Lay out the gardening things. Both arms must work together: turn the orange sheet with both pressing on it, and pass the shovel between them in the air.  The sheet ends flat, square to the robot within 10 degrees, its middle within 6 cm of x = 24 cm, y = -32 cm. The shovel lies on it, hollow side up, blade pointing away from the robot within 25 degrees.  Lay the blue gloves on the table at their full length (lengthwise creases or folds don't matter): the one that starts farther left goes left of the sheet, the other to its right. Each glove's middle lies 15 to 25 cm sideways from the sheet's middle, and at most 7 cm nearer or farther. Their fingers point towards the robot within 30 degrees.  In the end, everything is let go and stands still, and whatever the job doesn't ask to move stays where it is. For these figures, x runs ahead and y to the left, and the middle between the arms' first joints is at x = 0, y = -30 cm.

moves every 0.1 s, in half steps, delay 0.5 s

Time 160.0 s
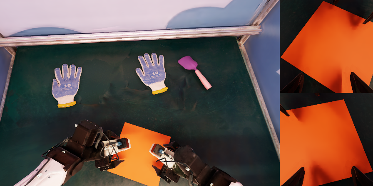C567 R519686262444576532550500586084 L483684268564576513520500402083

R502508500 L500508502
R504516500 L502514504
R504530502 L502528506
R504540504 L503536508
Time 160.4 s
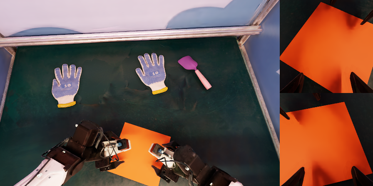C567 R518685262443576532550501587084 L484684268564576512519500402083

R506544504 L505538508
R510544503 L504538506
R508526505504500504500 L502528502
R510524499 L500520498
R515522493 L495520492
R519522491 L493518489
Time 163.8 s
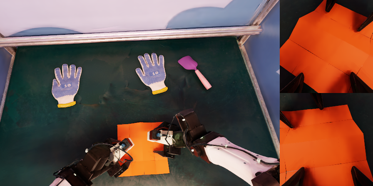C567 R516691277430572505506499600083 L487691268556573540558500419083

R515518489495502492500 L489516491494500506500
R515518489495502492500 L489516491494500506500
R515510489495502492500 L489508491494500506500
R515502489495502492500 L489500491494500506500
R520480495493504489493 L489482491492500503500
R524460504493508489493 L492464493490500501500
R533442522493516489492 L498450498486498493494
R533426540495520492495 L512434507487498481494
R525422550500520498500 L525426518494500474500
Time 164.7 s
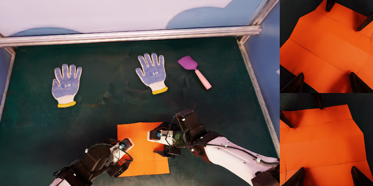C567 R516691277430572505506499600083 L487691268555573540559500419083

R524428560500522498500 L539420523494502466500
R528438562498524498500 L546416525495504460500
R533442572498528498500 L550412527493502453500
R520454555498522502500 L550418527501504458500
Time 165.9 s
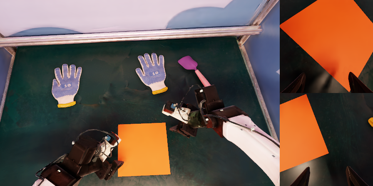C567 R535680296448584513533506594065 L479686263556579525569472433077

R525476568502524500495 L544406531505504456494
R527476570500526500495 L542406529505504456494
R532476586500530500500 L540402531501504452500
R525476572502526500500 L540406531507506458500
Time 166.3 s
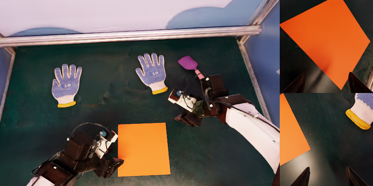C567 R541679305453587517544507590065 L479683263563575520569458440077

R527478568500528500500 L540404531507506456500
R529478570500528498500 L538402529505506456500
R534478587500532498500 L536400529503504454500
R527480568502526500500 L536404531509506459500
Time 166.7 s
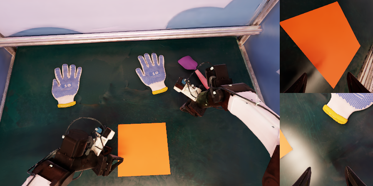C567 R548679315459589520554506584060 L480680263569570517567447449072

R530486564502528500500 L536402529509506457500
R530490566500528498500 L534398530509504455500
R533492582502532498500 L532396532509502455500
R525490570504528498500 L532400530513506459500
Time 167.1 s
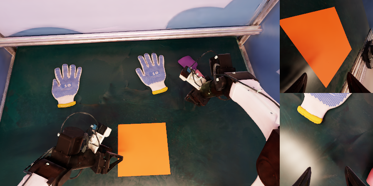C567 R554680326466591522564506577060 L480677263575565515564435458072

R520494555502526500500 L530404526513506459500
R515492547502522500500 L528406526513506459500
R511490551506520502500 L526408526515506461500
R511492547506518502500 L525412522517508463500
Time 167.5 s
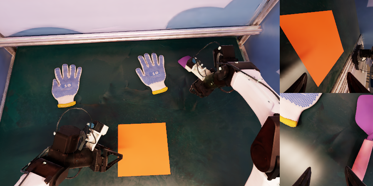C567 R561681335473593523573504569060 L481674264580558513559426469072

R507490539506518502500 L523418518516508465500
R504488536506516502500 L521422513518510469500
R500484534508514505500 L519422513516508467500
R500482536510512505500 L519418513514508465500
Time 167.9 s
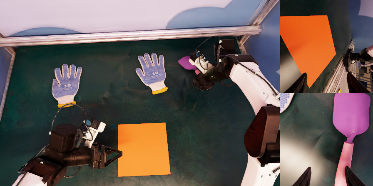C567 R566684342479595523579503561060 L481670265585551514553418478072

R500482536510512505500 L519416513513506463500
R499484538510512505500 L519414513513508463500
R496482534510510505500 L517416511516508465500
R492480530510510507500 L517420511522512471500
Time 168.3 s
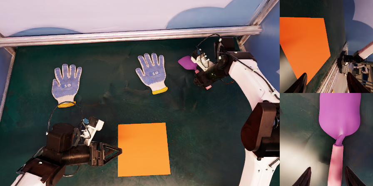C567 R569687345482596522582502557060 L482667266588546514548414484072

R490476525510508507500 L517428509526512476500
R490474525510508507500 L517430509529514480500
R490474525512506507500 L515434509529514480500
R490476525510506507500 L516436507529514482500
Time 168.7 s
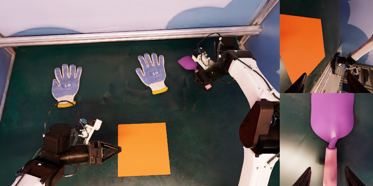C567 R570688347484596523584501554060 L482665266590540515541409493072

R491478521510504507500 L514440507529514484500
R491482519510504505500 L511450509525510486500
R491490511506502504500 L509462509519508489500
R492494505 L505474510515504493500
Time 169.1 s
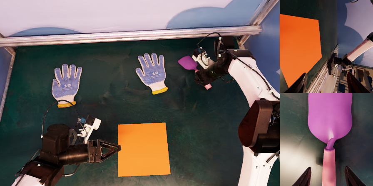C567 R571688348485596522585501553060 L482663267592537516538408496072

R494494502 L503484510510502497500
R494496500 L502494506
R496496500
R498496500 L500506502
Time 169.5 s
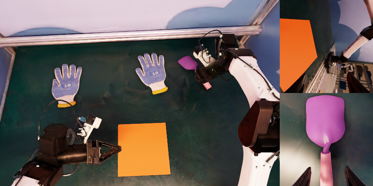C567 R570686350484595526586500551060 L484658266594530514532406487072

L500506500
L500506500
L500506500
L500506500
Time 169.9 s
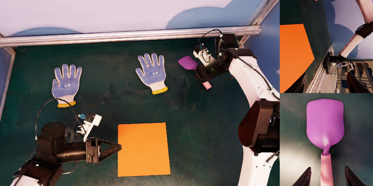C567 R570686351483595527586501550060 L484654268595526514529406481072

L500506500
L500506500
L500506500
L498506500
L498506502
L498506500
L500504500
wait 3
R500514498500498500500
R500530496
R500544494500496500500
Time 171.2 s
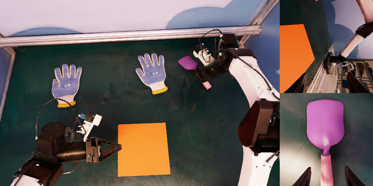C567 R570686351483595527586501550060 L484655268595527514529406481072

R498550496
R498534504504494500500
R497520510506496500500
R497514508504496500460
R498514504502496500460
